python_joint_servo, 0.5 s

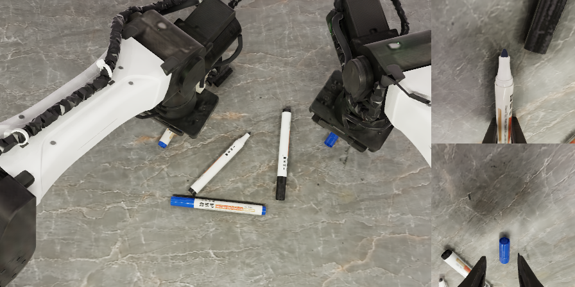R joints 21 119 90 -61 0 48, 368 -162 39, 1 1 -100, -47 -88 -1, 35. L joints -33 129 102 -63 -1 -9, 362 73 17, -1 1 -100, -41 -91 -1, 13. Camera 163 -5 751, 22 2 -98, 11 -99 0
right.servo_j([0.360, 2.069, 1.576, -1.069, -0.002, 0.846])
right.gripper.move(0.035)
left.servo_j([-0.580, 2.246, 1.780, -1.106, -0.013, -0.160])
left.gripper.move(0.013)

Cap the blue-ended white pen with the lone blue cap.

right.servo_j([0.359, 2.098, 1.521, -0.994, -0.002, 0.841])
left.servo_j([-0.571, 2.064, 1.689, -1.165, 0.178, -0.046])
left.gripper.move(0.000)
